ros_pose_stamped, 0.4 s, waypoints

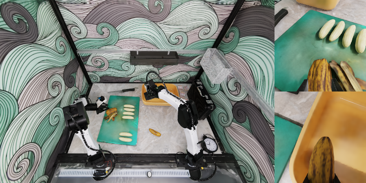R 478 -38 110, 49 16 -85, 35 -94 2, 26. L 380 312 90, 33 -80 -51, -92 -39 1, 30. Camera -134 62 892, 65 0 -76, 0 -100 0
right_pose: {position: {x: 0.4778, y: -0.0377, z: 0.1102}, orientation: {x: -0.947, y: -0.172, z: -0.268, w: 0.038}}
right_gripper: {position: 0.0256}
left_pose: {position: {x: 0.3804, y: 0.3118, z: 0.0898}, orientation: {x: 0.725, y: -0.477, z: 0.412, w: 0.277}}
left_gripper: {position: 0.0297}

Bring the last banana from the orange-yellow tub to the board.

right_pose: {position: {x: 0.4363, y: 0.0067, z: 0.1372}, orientation: {x: -0.905, y: -0.297, z: -0.289, w: 0.096}}
right_gripper: {position: 0.0236}
left_gripper: {position: 0.0306}
